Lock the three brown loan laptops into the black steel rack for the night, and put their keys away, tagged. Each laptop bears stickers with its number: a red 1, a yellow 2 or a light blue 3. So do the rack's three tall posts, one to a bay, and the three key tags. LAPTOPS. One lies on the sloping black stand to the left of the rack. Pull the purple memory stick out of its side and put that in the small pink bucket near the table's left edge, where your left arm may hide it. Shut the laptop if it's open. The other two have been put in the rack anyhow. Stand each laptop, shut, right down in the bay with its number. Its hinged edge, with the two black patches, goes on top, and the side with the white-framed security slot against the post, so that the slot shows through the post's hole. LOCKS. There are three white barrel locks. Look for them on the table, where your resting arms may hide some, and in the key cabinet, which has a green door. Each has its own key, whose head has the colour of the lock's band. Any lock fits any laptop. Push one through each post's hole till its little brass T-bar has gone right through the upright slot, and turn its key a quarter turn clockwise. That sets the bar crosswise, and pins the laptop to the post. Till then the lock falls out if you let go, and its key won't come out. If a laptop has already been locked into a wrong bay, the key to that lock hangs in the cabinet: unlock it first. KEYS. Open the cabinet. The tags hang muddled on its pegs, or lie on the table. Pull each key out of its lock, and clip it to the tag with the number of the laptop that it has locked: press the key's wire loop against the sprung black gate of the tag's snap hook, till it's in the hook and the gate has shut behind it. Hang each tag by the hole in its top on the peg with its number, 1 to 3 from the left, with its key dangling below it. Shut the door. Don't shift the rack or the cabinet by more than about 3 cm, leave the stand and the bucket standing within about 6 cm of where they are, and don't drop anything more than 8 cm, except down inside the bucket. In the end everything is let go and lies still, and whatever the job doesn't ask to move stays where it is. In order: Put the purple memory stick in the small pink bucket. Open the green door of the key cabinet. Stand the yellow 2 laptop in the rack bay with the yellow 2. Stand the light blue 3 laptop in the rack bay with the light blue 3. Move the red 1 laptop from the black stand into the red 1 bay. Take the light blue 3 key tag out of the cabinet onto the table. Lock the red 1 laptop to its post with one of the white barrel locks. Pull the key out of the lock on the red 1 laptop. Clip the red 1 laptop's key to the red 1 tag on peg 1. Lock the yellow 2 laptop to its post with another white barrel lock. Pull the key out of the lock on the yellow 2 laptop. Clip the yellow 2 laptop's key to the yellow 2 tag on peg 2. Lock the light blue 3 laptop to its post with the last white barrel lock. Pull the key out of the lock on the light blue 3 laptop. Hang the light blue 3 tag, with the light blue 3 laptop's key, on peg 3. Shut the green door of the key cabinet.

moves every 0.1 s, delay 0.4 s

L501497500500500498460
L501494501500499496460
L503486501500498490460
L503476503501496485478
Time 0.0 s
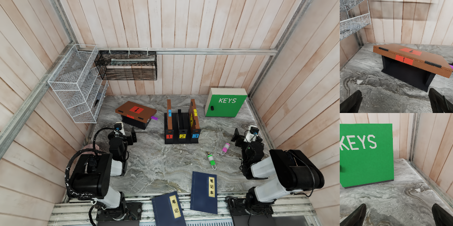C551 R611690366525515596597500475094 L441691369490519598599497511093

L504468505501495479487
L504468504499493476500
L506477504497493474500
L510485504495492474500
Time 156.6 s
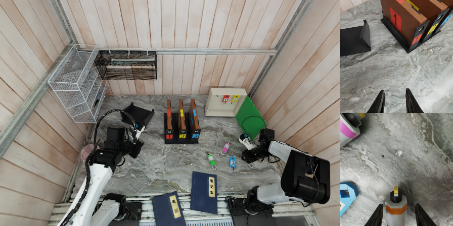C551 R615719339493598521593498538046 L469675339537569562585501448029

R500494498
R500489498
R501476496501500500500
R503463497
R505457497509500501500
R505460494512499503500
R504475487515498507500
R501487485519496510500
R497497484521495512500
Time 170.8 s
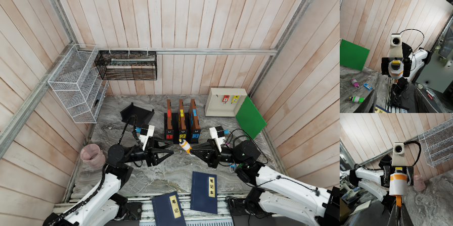C551 R523642314401486507500544590005 L508639314598481510500455411052

L510497501500501500500
L518495502
L521492506501501501500
L520488508
L515487509503498500500
L512488507503498499500
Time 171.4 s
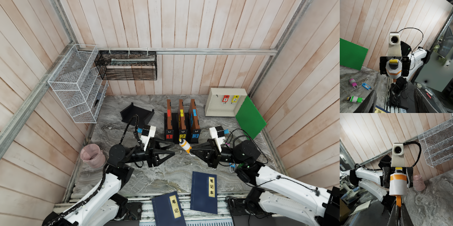C551 R523642314401486507500544590005 L510640313598482508498454411052

L511489506502498499500
L510489506
L510489505
L508488505503499499500
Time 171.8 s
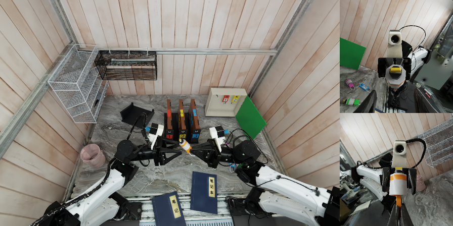C551 R523642314401486507500544590005 L516640314598483506498454411052

L508488505503499499500
L507488505503499498500
L505489503503499498500
L503489503503499498500
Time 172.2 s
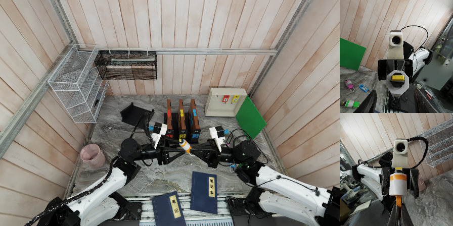C551 R523642314401486507500544590005 L519639314598484507498453412052

L502488502503499498500
L502488502503500498500
L501488501503500498500
L501490501502500498500
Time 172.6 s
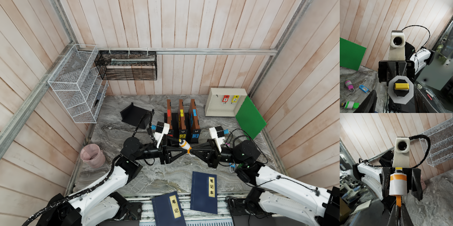C551 R523642313401486507500544590005 L520640315598484507499453412052

L500494500
L500497500
L500498500501500499460
L500498500501500499460
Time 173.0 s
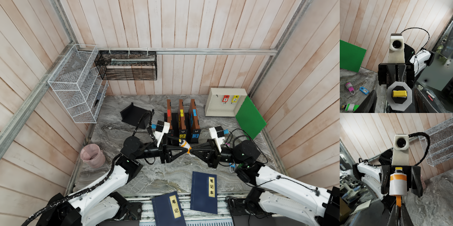C551 R523642313401486507500544590005 L521637316598483507499455411052

L500498500501500499467
L500499501500500500474
L500499501500500500474
L500499500500500500474
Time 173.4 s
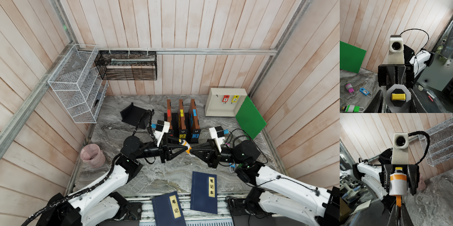C551 R523642314401486508501544590005 L521637316598483507498455411027

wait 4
R500500499500500500525
R500500499500500500525
R500500500500500500519
hold
R501500502
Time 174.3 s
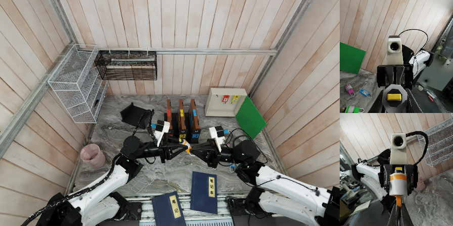C551 R523642314401486507500544590011 L521637316598482507498456410027

R501500502
R506500502
R511501501
R521504500500502499516 L500502502498499501490
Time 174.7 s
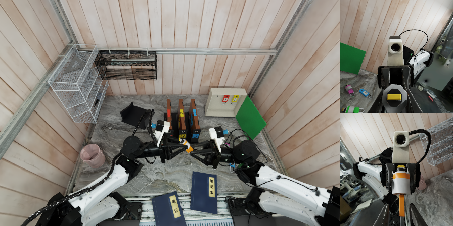C551 R523642313401486506499544590030 L521636316598482507498456410027

R528510500498502497516 L500503505496499501490
R525519503496505492509 L500505510491498502490
R519526505494506488500 L501506514487498503490
R507529511493510483500 L502509521481497505490
R501529517494515480500 L502512526476496506490
R497524523495519478500 L502515528473496507490
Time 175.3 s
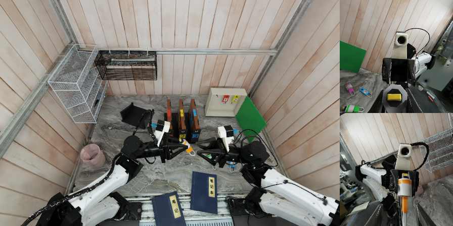C551 R532637314402482510502537593046 L521637316598483508499453412027

R497523526496522477500 L502517528472496508490
R499526528496525476500 L502518527472496508490
R500529530497526476500 L501518526473496507490
R502529530498527475500 L501518525472496507490
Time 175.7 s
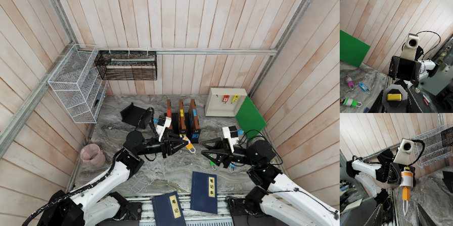C551 R533638315402494519516536592046 L522639323599490513504438422027

R503528532498527475500 L501519525472497507490
R506524526498522481500 L500514517479498505490
R508520523499520483500 L500513514481498505490
R509519520499518485500 L500513512482499505490
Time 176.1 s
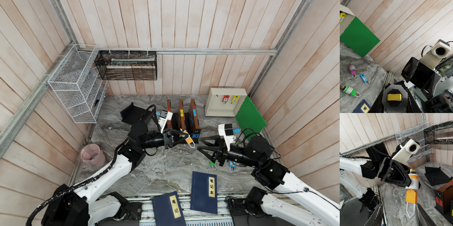C551 R531639320408509538539530587046 L523643331598501519512420441027

R506512517500516486500 L501510513482499504490
R506509514500512490500 L500509510486499503490
R506510512500512490500 L499509507488500503490
R506510511500511490500 L499508506489500502490
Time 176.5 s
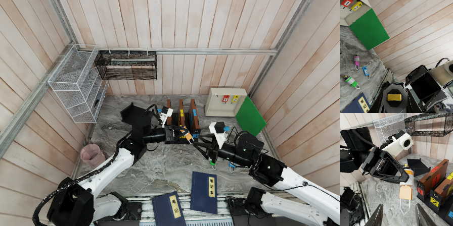C551 R531644326419525553558522579046 L523646337597510521519411458027

R504509510500511490500 L499506507490500502490
R504508511500511490500 L500506506490500502490
R505508511500510491500 L500506506490500502490
R505508510500510492500 L500505506490500502490
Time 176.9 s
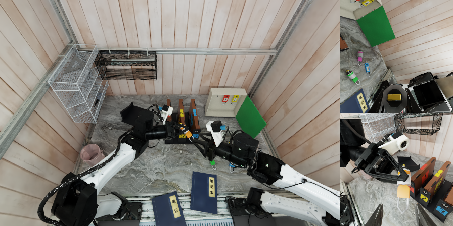C551 R531645329426530560566516573046 L523649341596516523523407470027

R506508508500508493500 L499505503493501501490
R505507505499505495500 L499504501495501500490
R505506504499504496500 L499503499497501500490
R504505503499503497500 L500502498497502499490
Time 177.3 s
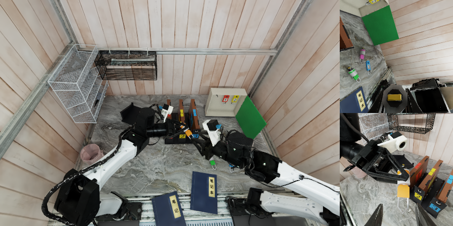C551 R531645331433534566573511568046 L523650344595520523525406478027

R503505503499503497500 L500501498
R502505502499502498500
R501503501
L500500498
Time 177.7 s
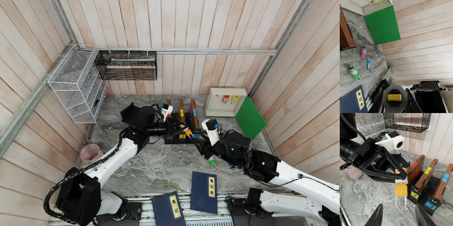C551 R531646332436536568575509566046 L523650344595521523526405481027

L500500498
hold
hold
hold
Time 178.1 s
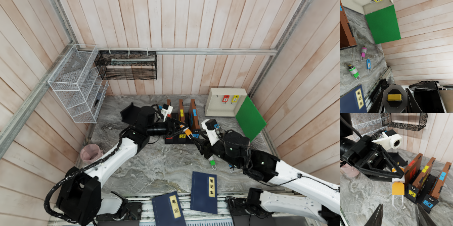C551 R532647332438537569576507564046 L523651344595521522525405482027

hold
hold
R496502502499500501494
R493505506498500502494
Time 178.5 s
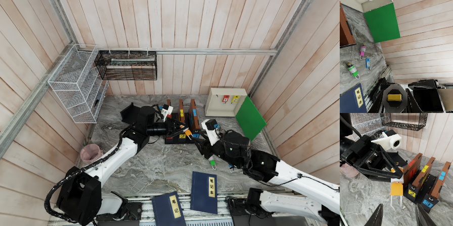C551 R532647332438537569576507564046 L523651344596521520525405483027

R489508510497501503500
R486506513496501504500
R486503512497500506500
R488499511498500507500
R489495509499500507500
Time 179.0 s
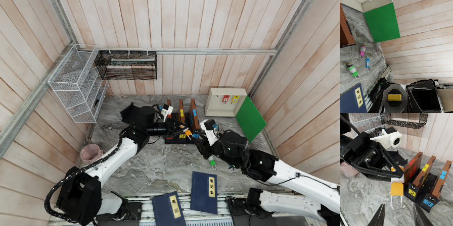C551 R530649333439540569577507564040 L523651344596521520525405483027

R489494508500500507500
R490496508500499506500
R491495508500499506500
R492494508501499506500
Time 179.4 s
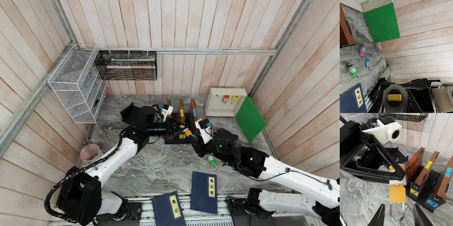C551 R527653336440542568577510562040 L523651344596521520525405482027

R491495507501499505500
R493494505501499505500
R495494504501499504500
R497492503501499504500
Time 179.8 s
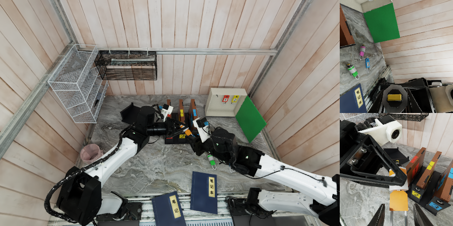C551 R525654338439542568577512562040 L523650344596521520524405482027

R497492503501499504500
R497492503501499504500
R497492502501499504500
R497493502501500504500
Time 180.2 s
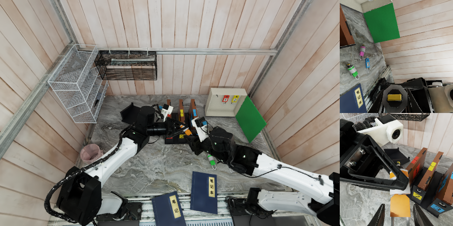C551 R524655338439542567577512562040 L523650344596521520524405482027

R498495501
R499498501
hold
hold
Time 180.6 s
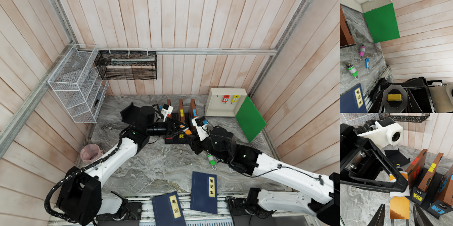C551 R524653339438540568577513562040 L523650344596521520524405482027

hold
R500502500
R500502500
R500502499
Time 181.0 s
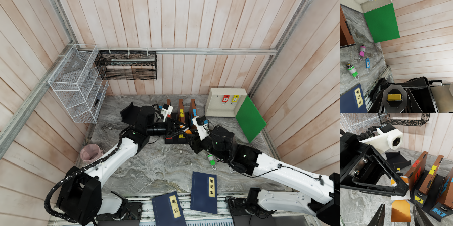C551 R524652339437538568577515562040 L523650344596521520524405482027

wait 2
R500501499499499499460
R501501499499499499460
R500501499499499499477
R500501498500499499477
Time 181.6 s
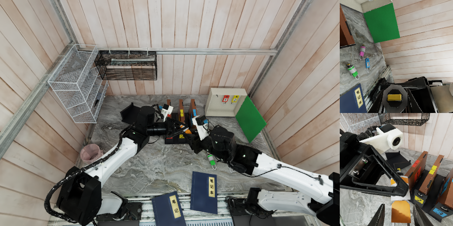C551 R524652339437538568577515562040 L523650344596521520524405482027

R500500499500499500477
R500500499
hold
hold
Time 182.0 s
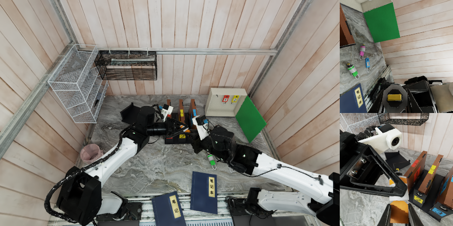C551 R524653340438539568577515562023 L523651344596521520524405482027

hold
L500500500500500500524
L500500500500500500524
L501500500500500500522
L501500499
R501498502
R501498502
R502498502 L497500498
R502498502 L494499497
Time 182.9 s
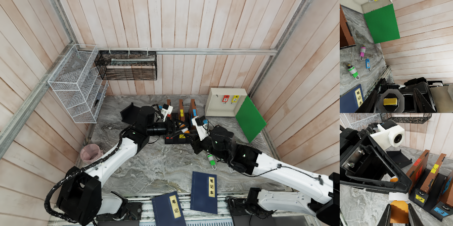C551 R523653339436540566576515564023 L523650344596521521525405482050

R501498502 L485498496
R501498501 L477496493
R501498501 L472494489
R501499501 L472493485
L479496485499504501500
L485501486498504502500
R498503500500502500490 L490505487498504503478
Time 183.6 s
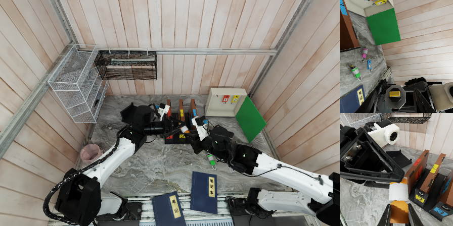C551 R524653339437540567576515563023 L517649346595520524525405482050

R496507500499504499490 L492506488499504504478
R492517500497509497490 L488508489503503507488
R487527500495513496490 L485509490506502510500
R483538501493518494490 L479511490509502515500
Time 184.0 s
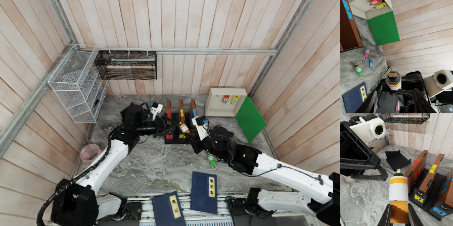C551 R524653339438539568577514562023 L511648344595521524526405481041

R483540503493523494490 L475513491512501518500
R489525505495520496490 L480509493510501515500
R492525506495522496490 L477513492511501517500
R494528505495524495490 L475516492512501520500
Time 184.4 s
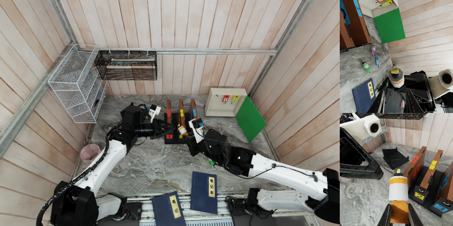C551 R520660338446545571582512556023 L508653343593528524534409478029

R490539503494526492490 L470517493514500522500
R490549499492526490490 L469517492515500523500
R500539500494522491490 L477511492511500518500
R503536502494522490490 L477513493511501518500
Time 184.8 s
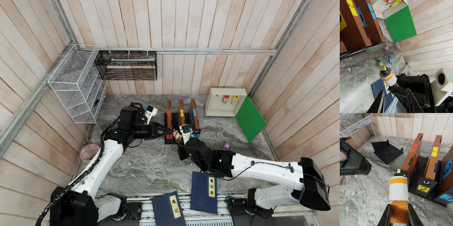C551 R514668339461549577591512539023 L501657342587540528548418468029

R503536504495523490490 L475516493510500519500
R500535509495521489490 L470519494512499521500
R506537510495518488490 L468523492513499523500
R515527511497513488490 L467527491513499524500
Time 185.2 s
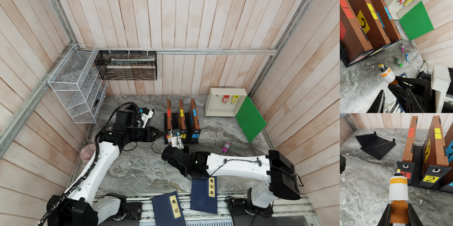C551 R507680338478557579597509521023 L494662341578552535562434459029

R516516513499510489490 L466528492512499525500
R517509511500507490490 L475521494508500519500
R516508507500505491490 L476518495507500517500
R516510502500503490490 L478517495507500516500
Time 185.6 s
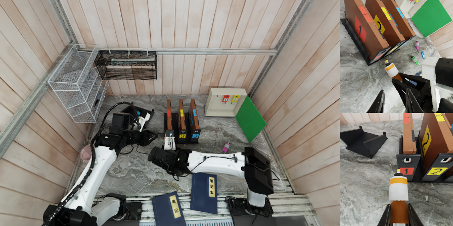C551 R502688340492562578600507505023 L485666341566560545574454451029

R514511500500503490490 L478518493507499515500
R514511500500503490490 L484512494505500512500
R514511500500503490490 L486508497505500510500
R513510500500502491490 L487507499505499509500
